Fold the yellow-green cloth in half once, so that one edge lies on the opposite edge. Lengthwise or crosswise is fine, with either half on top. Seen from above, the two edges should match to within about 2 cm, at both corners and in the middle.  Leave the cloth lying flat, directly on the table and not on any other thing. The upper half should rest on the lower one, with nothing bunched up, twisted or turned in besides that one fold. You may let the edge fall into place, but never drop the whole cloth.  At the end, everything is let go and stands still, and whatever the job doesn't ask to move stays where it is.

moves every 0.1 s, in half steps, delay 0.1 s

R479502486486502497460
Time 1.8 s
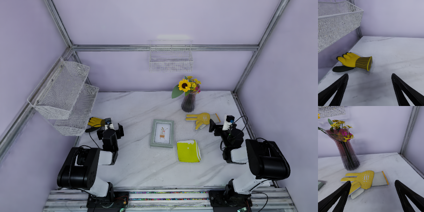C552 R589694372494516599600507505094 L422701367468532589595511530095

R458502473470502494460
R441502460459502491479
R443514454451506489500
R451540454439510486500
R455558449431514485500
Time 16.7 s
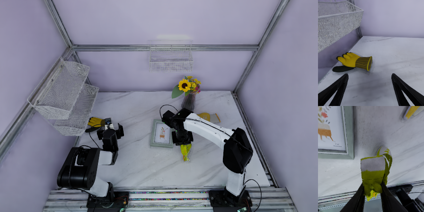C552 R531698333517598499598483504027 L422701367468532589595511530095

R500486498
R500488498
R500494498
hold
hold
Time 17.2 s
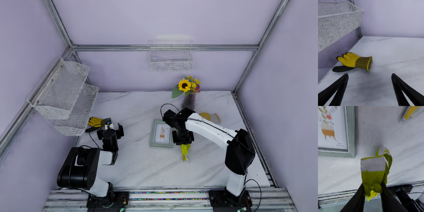C552 R531695333515599500599485505027 L422701367468532589595511530095

hold
hold
hold
hold
hold
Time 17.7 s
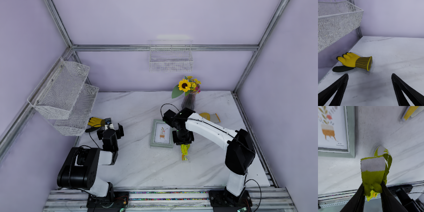C552 R531695333515599500599485505027 L422701367468532589595511530095

hold
hold
hold
hold
hold
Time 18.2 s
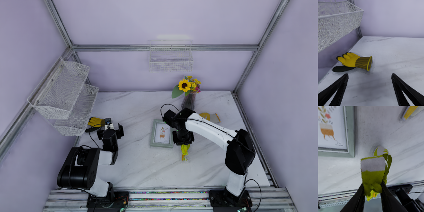C552 R532696333516599500599484505027 L422701367468532589595511530095

hold
hold
hold
hold
hold
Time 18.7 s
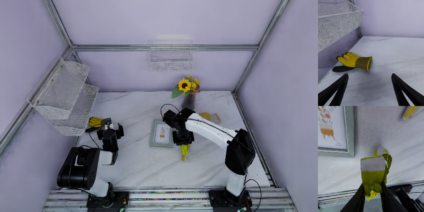C552 R532696333516599500599484505027 L422701367468532589595511530095

hold
hold
hold
hold
hold
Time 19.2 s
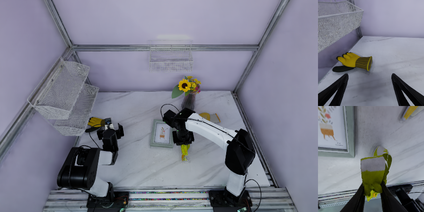C552 R532696333516599500599484505027 L422701367468532589595511530095

hold
hold
hold
hold
hold
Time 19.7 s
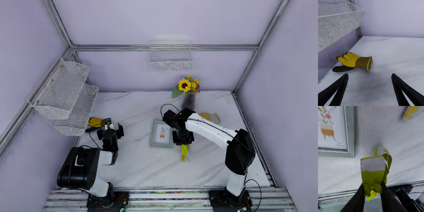C552 R531696333515599500599485505026 L422701367468532589595511530095

hold
hold
hold
hold
hold
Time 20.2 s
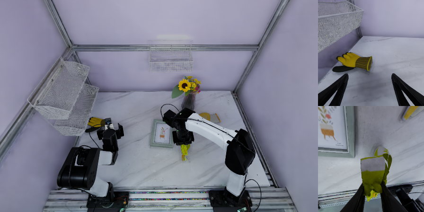C552 R531696333515599500599485505026 L422701367468532589595511530095

hold
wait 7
R512506501
R524512502500500496500
R550520503
R570516509
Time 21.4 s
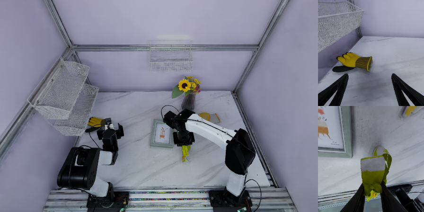C552 R534698332518598498598483505026 L422701367468532589595511530095

R563506512506500502500
R563502518510498505500
R563506518510494505505
R571512515508494503500
R571512517510494503500
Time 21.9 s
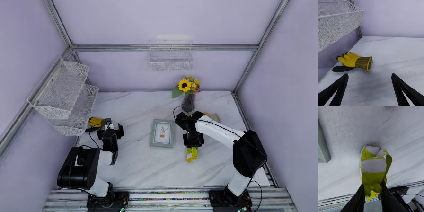C552 R548704332518598495598482502026 L422701367468532589595511530095

R559508520510492503500
R549506519510492503500
R539504519510492503500
R529500516510494503500
R523498514510494501500
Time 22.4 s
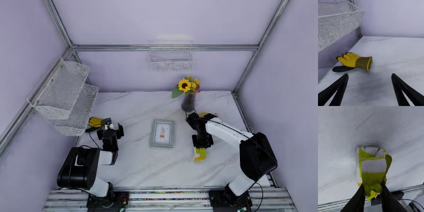C552 R560708333518598495598483503026 L422701367468532589595511530095

R519496513510494501500
R519498511508496501500
R521498512508498501500
R521496512508498501500
R519496511508498501500
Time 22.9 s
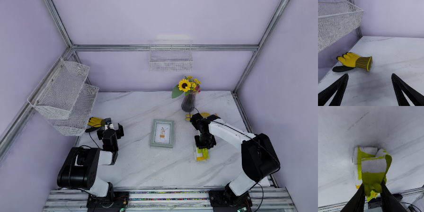C552 R563710333517598496598483504026 L422701367468532589595511530095

R515494511508496501500
R509492511508496501500
R507490511506498500500
R505488508506498498500
R505488508506498498500
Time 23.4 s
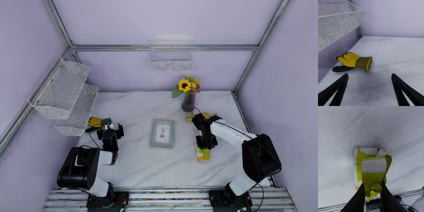C552 R565711333517599497599483505026 L422701367468532589595511530095

R503488508506498498500
R503488508506498500500
R503488508506500500500
R502490506
R502496504
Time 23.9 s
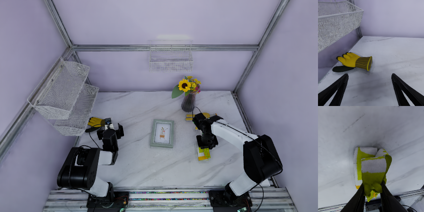C552 R566710334517599499598483505026 L422701367468532589595511530095

R500498504
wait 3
R488502501500500506500
R476502500501500512500
R460506499499500518500
R450508499498500522500
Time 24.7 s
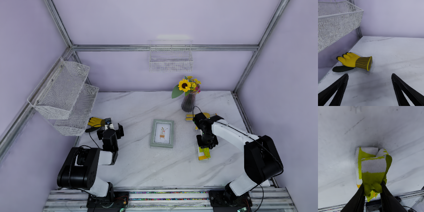C552 R565709335515599500599485504026 L422701367468532589595511530095

R448510496498500522500
R456510495499500518500
R460512493497502520500
R465514491495502520500
R467516490494502522500
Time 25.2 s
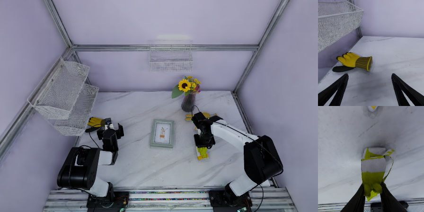C552 R559710336506600501600494505026 L422701367468532589595511530095

R471518488495502520500
R473520486494502522500
R473518488494500526500
R477516490496500528500
R480512493496500528500
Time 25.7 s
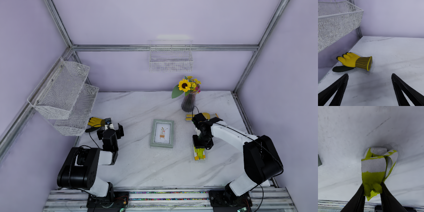C552 R556712335496600500600504504026 L422701367468532589595511530095

R483508491496498522500
R483508491497496516500
R483508489495496512500
R485508489495496510500
R487508487495498510500
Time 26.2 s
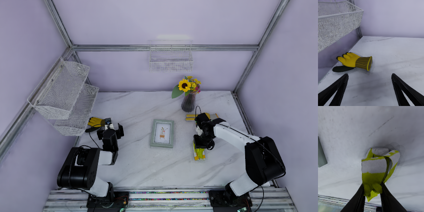C552 R555713335488599500599512504026 L422701367468532589595511530095

R491508489495498508500
R493506489496498504500
R495506492
R498506494
R500506494
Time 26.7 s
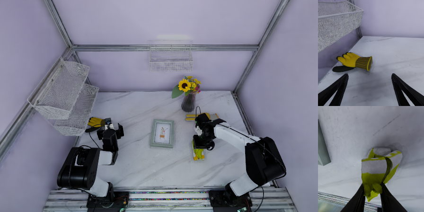C552 R554713335484599500599516505026 L422701367468532589595511530095

R500506494
R502506494
R502506496
R502506496
R502506496
R502504496
R502504496
R502504496
R502504496
R502504496
R504500500
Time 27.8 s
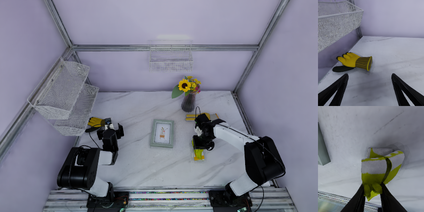C552 R553714334483599499599517504026 L422701367468532589595511530095

R506498500
R506498498
R506498498500502498514
R504498498500502498514
R504498500500502498509
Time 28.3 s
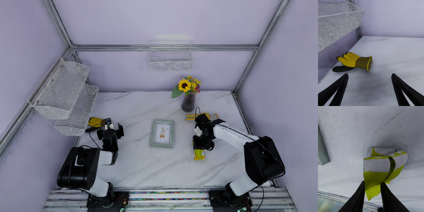C552 R554714334484599498599517504034 L422701367468532589595511530095

R502496506
R499494508
R499494508
R497484508
R497474508
R493440510505500492500
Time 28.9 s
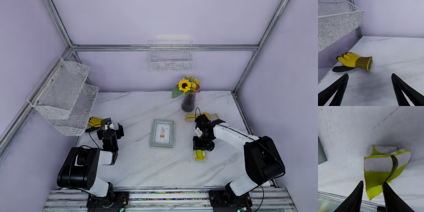C552 R554714333485599497599515504039 L422701367468532589595511530095

R487406511505500484500
R471378512508500478500
R464366501506500476500
R479408490501504482500
R499456484495506486500
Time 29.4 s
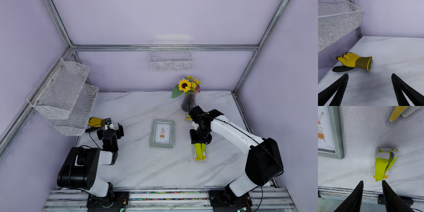C552 R548696336494600502600506507039 L422701367468532589595511530095

R513494483493506489500
R511498491494504494500
R502494502
R500494504
R496494506
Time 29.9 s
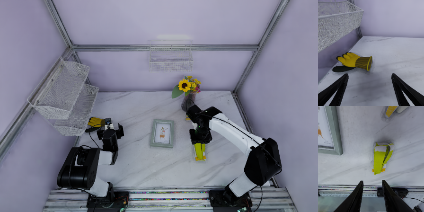C552 R549693333501600498600499505039 L422701367468532589595511530095

R495494508
R495494508
R496496506
R498498504
hold
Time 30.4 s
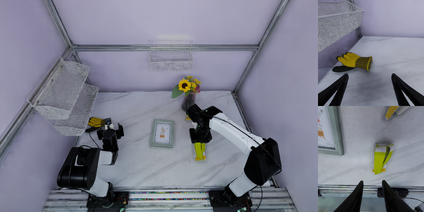C552 R549692334500600499600500505039 L422701367468532589595511530095

hold
hold
hold
hold
hold
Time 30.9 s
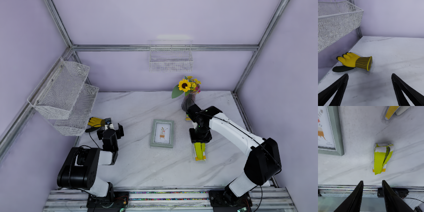C552 R549692334500600499600500505039 L422701367468532589595511530095

hold
hold
hold
hold
hold
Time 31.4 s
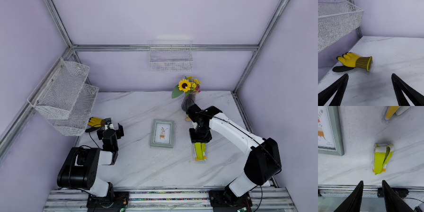C552 R549692334500600499600500505039 L422701367468532589595511530095

hold
hold
hold
hold
hold
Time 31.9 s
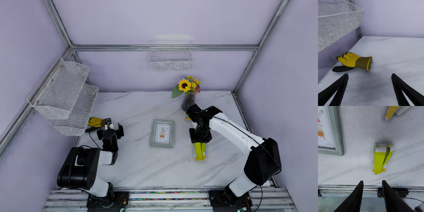C552 R549692334500600499600500505039 L422701367468532589595511530095

done
